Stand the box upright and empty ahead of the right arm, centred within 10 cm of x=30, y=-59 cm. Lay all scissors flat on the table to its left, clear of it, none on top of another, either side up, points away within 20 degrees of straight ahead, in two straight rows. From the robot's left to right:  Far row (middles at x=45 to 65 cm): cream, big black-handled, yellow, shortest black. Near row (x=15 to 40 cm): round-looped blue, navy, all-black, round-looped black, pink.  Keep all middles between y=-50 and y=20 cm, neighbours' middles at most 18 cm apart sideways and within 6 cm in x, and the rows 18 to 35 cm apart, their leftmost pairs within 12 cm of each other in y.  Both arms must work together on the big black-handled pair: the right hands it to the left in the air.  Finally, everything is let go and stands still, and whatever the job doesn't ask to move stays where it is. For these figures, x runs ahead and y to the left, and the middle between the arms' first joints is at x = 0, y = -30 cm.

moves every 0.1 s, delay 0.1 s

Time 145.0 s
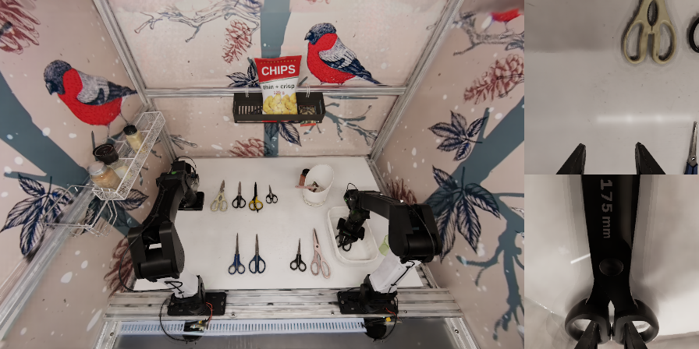C549 R584713340484595474588502452018 L431684363500598519600500500038

R501450493
R501450495500500500490
R501452496501499500490
R501464494
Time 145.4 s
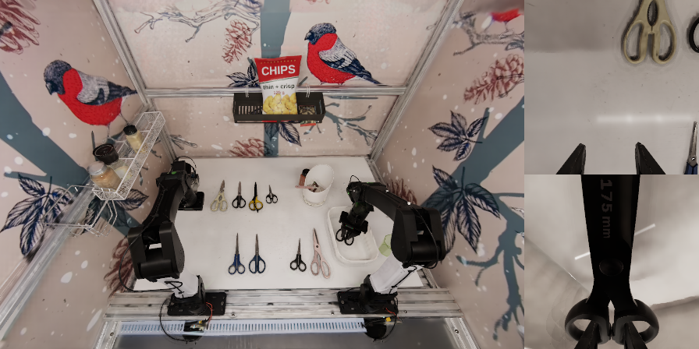C549 R584702342484596476588503452018 L431684363500598519600500500038

R501474491
R502482489
R502485491
R502485494
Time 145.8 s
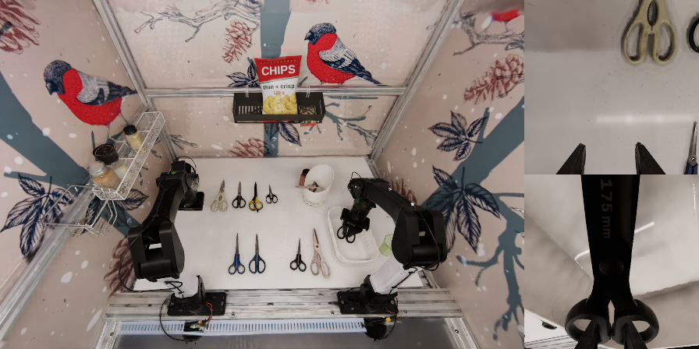C549 R584698341484596475588502452018 L431684363500598519600500500038

R502485495
R502487496
R502491498
R501497498
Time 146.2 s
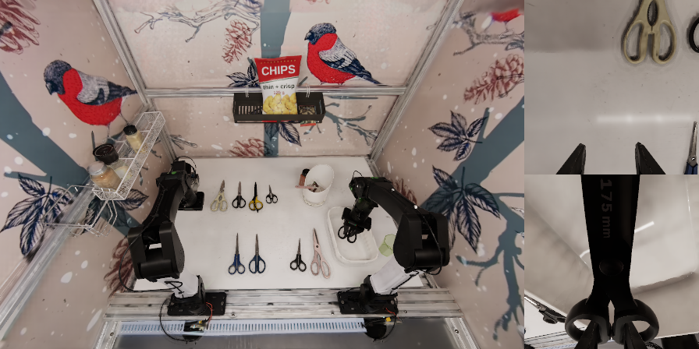C549 R584695340484596476588503452018 L431684363500598519600500500038

hold
hold
hold
hold
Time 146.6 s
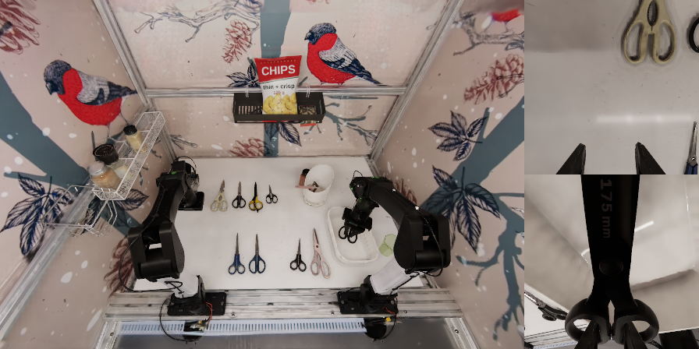C549 R584694340484596476588503453018 L431684363500598519600500500038

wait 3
R489500498500499500490
R479499494500497500490
R467498489500495500490
R461497486501495499490
R459497484500496499490
